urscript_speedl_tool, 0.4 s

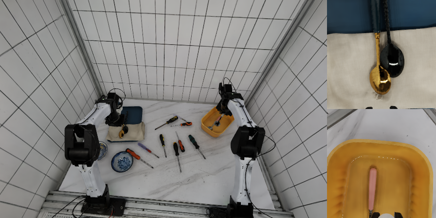R 418 725 635, 35 86 38, 75 -2 -66, 14. L -265 752 539, 1 98 22, 100 -1 -4, 16. Camera 857, 1 74 67, 100 -2 0

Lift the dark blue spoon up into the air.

speedl(in_tool([0.019, 0.012, 0.014, -0.09, 0.04, -0.03]), a=5) # right
rq_move(255) # right
speedl(in_tool([-0.003, 0.004, -0.001, -0.01, -0.01, 0.01]), a=5) # left
rq_move(211) # left
